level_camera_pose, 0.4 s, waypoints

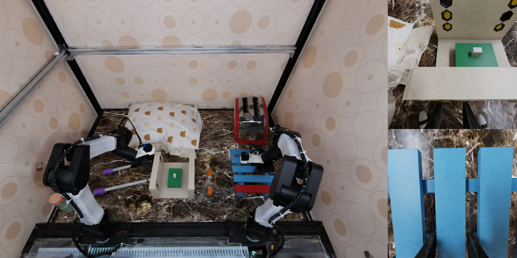R 284 759 400, -34 94 1, 4 0 100, 39. L -202 781 445, 78 63 -2, -2 -1 -100, 23. Camera 866, 0 76 64, 100 0 0
R571690350466594501504500600039 L450695361578563498498499400023

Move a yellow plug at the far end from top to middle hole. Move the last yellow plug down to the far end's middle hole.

R570691350466594500502501600040 L453693360582557497496499400022
